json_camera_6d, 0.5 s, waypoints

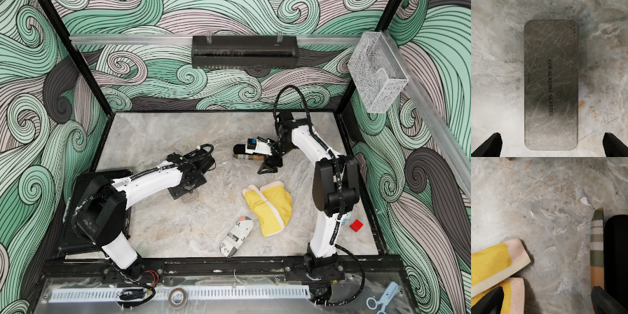R 94 22 969, -56 46 69, 2 -82 57, 79. L -187 107 953, -23 24 94, 83 -46 32, 85. Camera 933, 1 -56 -83
{"right": {"position": [0.094, 0.022, 0.969], "rotation": [-0.830, -0.330, -0.450, 0.019, -0.823, 0.567], "gripper": 0.079}, "left": {"position": [-0.187, 0.107, 0.953], "rotation": [-0.509, -0.856, 0.090, 0.829, -0.459, 0.319], "gripper": 0.085}}

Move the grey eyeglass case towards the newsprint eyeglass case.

{"right": {"position": [0.094, 0.022, 0.969], "rotation": [-0.830, -0.330, -0.449, 0.019, -0.822, 0.569], "gripper": 0.080}, "left": {"position": [-0.195, 0.134, 1.013], "rotation": [-0.500, -0.861, 0.096, 0.836, -0.451, 0.313], "gripper": 0.086}}
